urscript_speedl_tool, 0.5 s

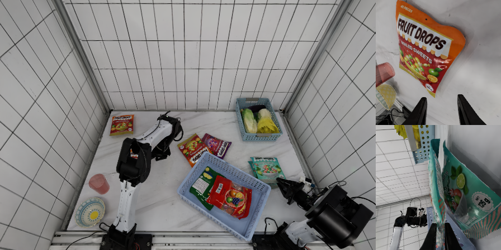R 415 827 366, -52 27 81, 2 95 -30, 12. L -174 820 480, -49 86 -13, 84 50 21, 36. Camera 890, 0 76 65, 100 0 0

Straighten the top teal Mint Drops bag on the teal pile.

speedl(in_tool([0.003, 0.012, -0.060, -0.04, 0.01, -0.02]), a=5) # right
rq_move(168) # right
speedl(in_tool([0.000, 0.000, 0.000, 0.00, 0.00, 0.00]), a=5) # left
rq_move(156) # left
